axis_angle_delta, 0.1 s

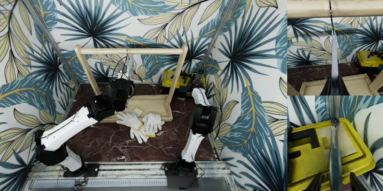R 554 -487 193, 69 -43 -58, -51 -86 2, 45. L 337 11 460, 98 -10 -18, -10 -99 -2, 11. Camera -107 -60 888, 62 -2 -78, -1 -100 2

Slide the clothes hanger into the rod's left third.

right position: -0.4 0.2 1.8; rotation: -0.18 -0.96 -0.21 0.3; gripper: 4.6
left position: -0.1 0.7 0.9; rotation: -0.02 0.02 1.00 0.5; gripper: 0.0
